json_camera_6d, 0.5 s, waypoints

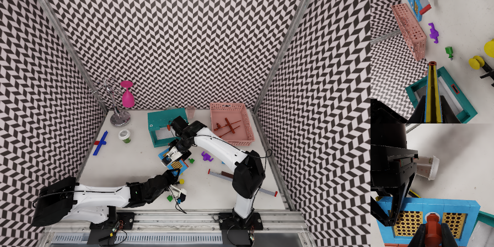R -64 172 765, -50 65 57, -70 -69 18, 20. L -40 238 775, 57 -30 77, -48 63 61, 14. Camera 878, -1 -64 -77
{"right": {"position": [-0.064, 0.172, 0.765], "rotation": [-0.513, 0.311, -0.800, -0.700, -0.691, 0.181], "gripper": 0.020}, "left": {"position": [-0.040, 0.238, 0.775], "rotation": [0.663, 0.716, -0.217, -0.484, 0.632, 0.606], "gripper": 0.014}}

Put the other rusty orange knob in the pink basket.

{"right": {"position": [-0.052, 0.153, 0.750], "rotation": [-0.516, 0.319, -0.795, -0.694, -0.700, 0.170], "gripper": 0.009}, "left": {"position": [-0.040, 0.240, 0.776], "rotation": [0.663, 0.718, -0.212, -0.492, 0.632, 0.599], "gripper": 0.000}}
